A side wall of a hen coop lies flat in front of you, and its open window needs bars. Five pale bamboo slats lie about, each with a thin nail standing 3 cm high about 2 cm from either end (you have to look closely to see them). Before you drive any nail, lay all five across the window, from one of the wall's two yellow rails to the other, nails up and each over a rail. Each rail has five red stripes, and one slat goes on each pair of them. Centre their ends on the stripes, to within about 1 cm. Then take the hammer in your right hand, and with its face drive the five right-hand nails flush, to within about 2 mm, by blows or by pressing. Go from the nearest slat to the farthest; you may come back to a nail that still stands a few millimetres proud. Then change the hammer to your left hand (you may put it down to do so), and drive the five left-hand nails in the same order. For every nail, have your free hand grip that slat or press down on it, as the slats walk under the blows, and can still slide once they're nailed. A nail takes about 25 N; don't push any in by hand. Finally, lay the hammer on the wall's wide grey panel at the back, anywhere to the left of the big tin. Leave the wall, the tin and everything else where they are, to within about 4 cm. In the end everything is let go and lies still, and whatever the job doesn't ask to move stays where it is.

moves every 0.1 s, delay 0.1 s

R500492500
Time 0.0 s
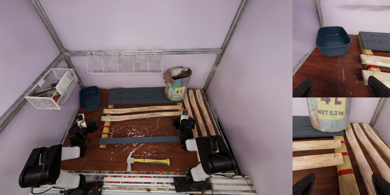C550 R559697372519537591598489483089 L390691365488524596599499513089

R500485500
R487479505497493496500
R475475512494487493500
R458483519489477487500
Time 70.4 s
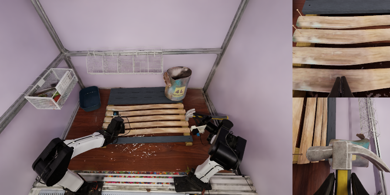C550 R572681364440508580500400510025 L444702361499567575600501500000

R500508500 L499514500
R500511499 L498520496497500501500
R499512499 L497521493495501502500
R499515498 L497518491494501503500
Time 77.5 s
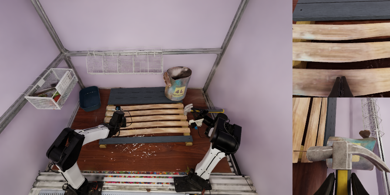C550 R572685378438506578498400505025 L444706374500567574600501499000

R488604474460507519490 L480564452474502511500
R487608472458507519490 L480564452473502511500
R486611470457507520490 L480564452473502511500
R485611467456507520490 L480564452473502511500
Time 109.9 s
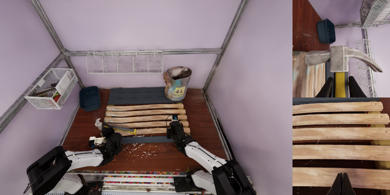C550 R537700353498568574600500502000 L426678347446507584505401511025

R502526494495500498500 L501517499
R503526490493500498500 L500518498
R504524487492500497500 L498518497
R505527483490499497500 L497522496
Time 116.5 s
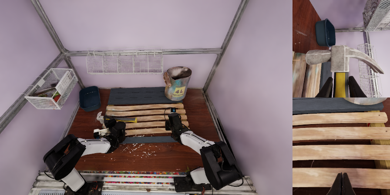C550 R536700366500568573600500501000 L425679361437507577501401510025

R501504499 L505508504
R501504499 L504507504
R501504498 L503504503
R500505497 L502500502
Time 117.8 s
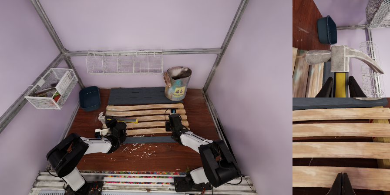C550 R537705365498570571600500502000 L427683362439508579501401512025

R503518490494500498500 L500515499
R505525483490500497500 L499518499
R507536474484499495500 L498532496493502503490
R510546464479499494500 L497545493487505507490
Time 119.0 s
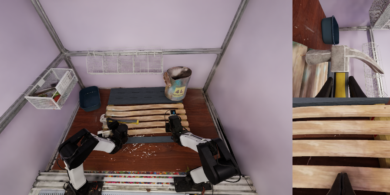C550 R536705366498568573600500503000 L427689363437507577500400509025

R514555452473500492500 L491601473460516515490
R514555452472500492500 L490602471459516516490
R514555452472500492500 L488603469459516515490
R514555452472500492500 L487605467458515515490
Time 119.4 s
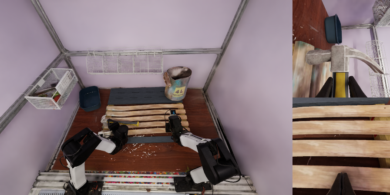C550 R536705366498568573600500503000 L428693363438508578502401512025

R513554452473500492500 L485612462454516516490
R513554453473500492500 L483620457450517517490
R514554453473500492500 L483619457450517517490
R515555453472500492500 L482619457450517517490
R514554453473500492500 L483615459452517517490
R513554452473499492500 L484611461453516516490
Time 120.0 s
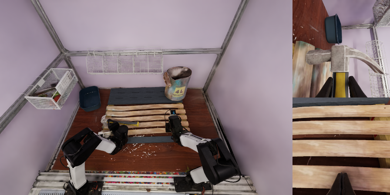C550 R536705366498568573600500503000 L428693363438508578502401512025

R514554453473500492500 L489591471462514514490
R514555452472500492500 L493571480471511511490
R510539468480500494500 L495547486481508507490
R506522483489500497500 L498526493490505504490
R503504493495501498500 L497505494495502502490
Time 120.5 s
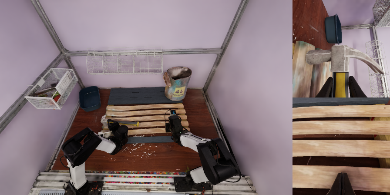C550 R536705366498568573600500503000 L428693363438508578502401512025

R500488504501501500500 L497484496500499499490
R500480503 L497464496
R500471502 L497444496
R500463505 L497442500
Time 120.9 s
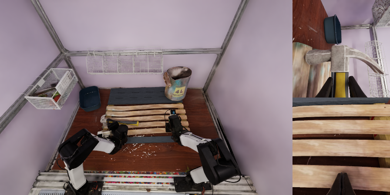C550 R537704365498569572600500502000 L427686362438509578501401511025

R500459509 L497454503
R500470517 L496480511496500504490
R502481522 L496496518494500506490
R502497527 L495506525494500505490
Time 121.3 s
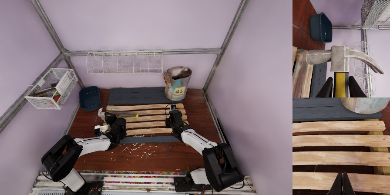C550 R536693371498567575600501502000 L427673365438507578498400508025

R501509528 L498512529495501504490
R499515523 L501517524496502503490
R498511520 L501518517498502502490
R497503517504499501500 L501514510
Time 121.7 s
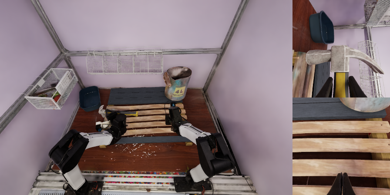C550 R537700375500571570600499502000 L427678372437509577501401512025

R497499514505500501500 L501509506
R498495511505500501500 L500502504
R499494508504500501500 L499499502
R499494506 L498498502
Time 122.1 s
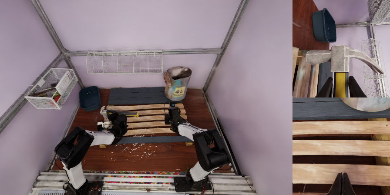C550 R536702378499570572600500502000 L427682374438509578501401512025

R500496504 L498499501
R500497503 L498499501
R500497503 L498500501
R500497503
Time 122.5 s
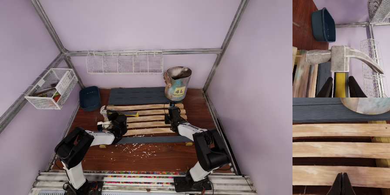C550 R536701378499569573600500502000 L427681374438508578501401511025

R500498503
R500498503
R500498503
R500497502
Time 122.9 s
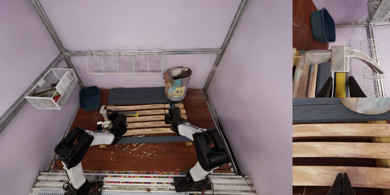C550 R536702379499569573600500502000 L427681374438508578501401511025

R499496502
R499497502
R499498501
hold
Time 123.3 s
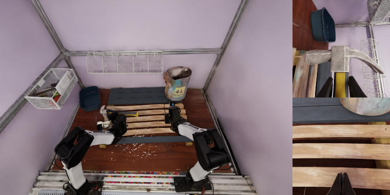C550 R536701379499568573600500502000 L427681374438508578501401512025

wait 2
R500506500 L500504500
R500513500 L499508500
R501521496497500499500 L500512500
R502527489493500499500 L499515499
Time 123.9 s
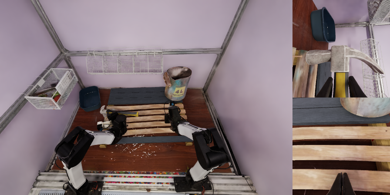C550 R536702380498567574600500502000 L427682374438508578501401511025

R504530482490500498500 L500518500
R505531478489500498500 L500519500
R507538471485500497500 L499534497493502503490
R508547463480500496500 L498552493485505506490
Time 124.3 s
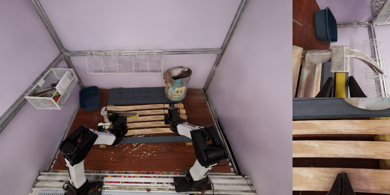C550 R536705379499569572600500502000 L427685374438508578501401510025

R510556454476499495500 L496576486474507511490
R512565445471499494500 L493599479464509516490
R513565446471500494500 L492604478462509517490
R513563447471500493500 L491608476460510517490
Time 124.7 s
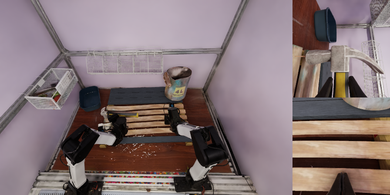C550 R536705380499569573600500502000 L427686374437506577499400508025

R513563447471500493500 L491611474459511517490
R513563447471500493500 L490613472457511517490
R513563446471500493500 L488616469455511518490
R513563447471500493500 L487618467454511519490
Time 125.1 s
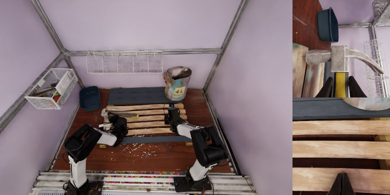C550 R536705380499569573600500502000 L427690374437507578501401510025

R513563447471500493500 L486619464453511519490
R513563447471500493500 L484620461453511519490
R513563447471500493500 L482620458452510519490
R513563447471500493500 L481624456451510519490
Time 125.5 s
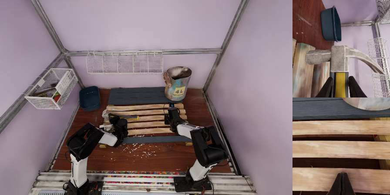C550 R536705380499569573600500502000 L427693374438508578502401512025

R513563447471500493500 L478632449446511521490
R513563446471500493500 L474643442441512523490
R513563447471500493500 L475642442441512523490
R513563447471500493500 L475642442441512523490
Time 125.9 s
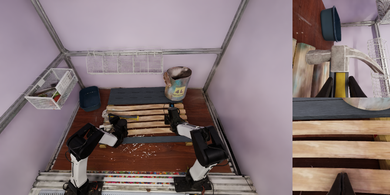C550 R536705380499569573600500502000 L427693374439508578502401511025

R513563446471500493500 L476638445442511522490
R513563447471500493500 L477633448444511522490
R513563447471500493500 L483610461454509518490
R513563447471500493500 L490586474465508514490
R509545462480500495500 L494558484476505509490
R506528478488500497500 L498532493487503505490
R503508489495500499500 L499508497493501502490
R501489500501501500500 L499483499500499499490
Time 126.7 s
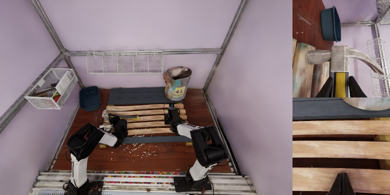C550 R536705380499569573600500502000 L427693374439508579502401511025

R501480499 L499463499
R501471499 L499443499
R501465501 L500438504502499498490
R501465503 L501444509503498497490
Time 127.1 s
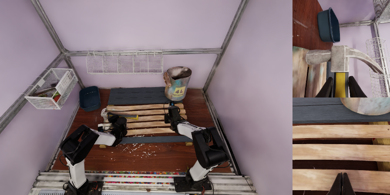C550 R536700381498568573600500502000 L426686374439509578503401514025

R502477509 L501467518501496499490
R503489515 L499485525498495501490
R504504520497500499500 L497499531498493501490
R504520522496500499500 L498510534498493501490
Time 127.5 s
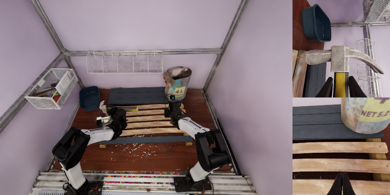C550 R536690387498565576600501501000 L427674380437508577499400510025

R503530515495499499500 L499518526497494501490
R501527512497499499500 L500518517498495501490
R499516508 L500512508500497500490
R499509506 L500506504502497499490
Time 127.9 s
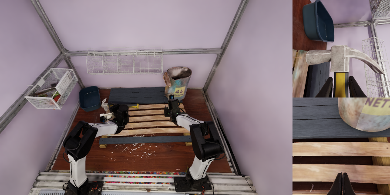C550 R537700391499570572600500502000 L427682388433510574502401515025

R499504504 L499499502503497498490
R500503502 L499495502504497498490
R500505500 L499493502504497498490
R501506498 L499493502504497498490
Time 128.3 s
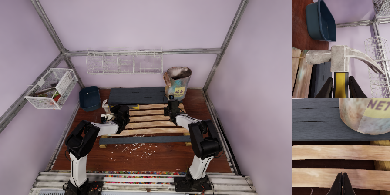C550 R536699393499567574600500502000 L427683388433510574502401515025

R501507498 L499494502503497498490
R501506498 L499494502503497498490
R501506497 L499494501503498499490
R501505497 L498497500
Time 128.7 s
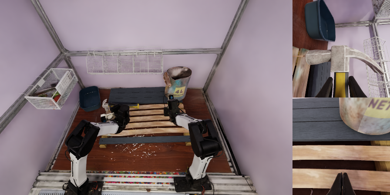C550 R536700393498567574600500502000 L427682389433509574500401512025

R501504497 L498499499
R501503498
R501502498
hold
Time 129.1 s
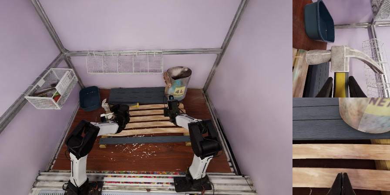C550 R536701393498568573600500502000 L427681389432509573499401511025

hold
hold
hold
hold
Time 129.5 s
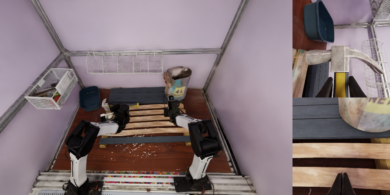C550 R536701392499568573600500502000 L427681389432508573500401511025

R500506501 L501506500
R500513501 L501509500
R501520497497500500500 L500513500
R501523493495500499500 L500514499
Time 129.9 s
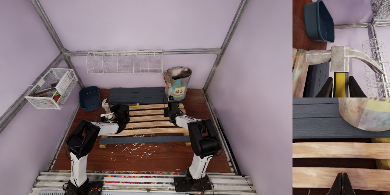C550 R536703392499569573600500502000 L427682389432508573500401511025

R502521490493500499500 L500517499
R502525486491500498500 L500519498
R504536478486500498500 L499540495491502503490
R506547470481500497500 L498559491483504506490
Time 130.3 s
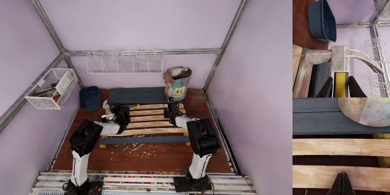C550 R537705392499569572600500502000 L427685390432508573499401510025

R507557461477500496500 L496586484473507510490
R509567452472500495500 L494612477463509513490
R510569450471500494500 L493618475460510514490
R511570448469500494500 L492624473457510515490
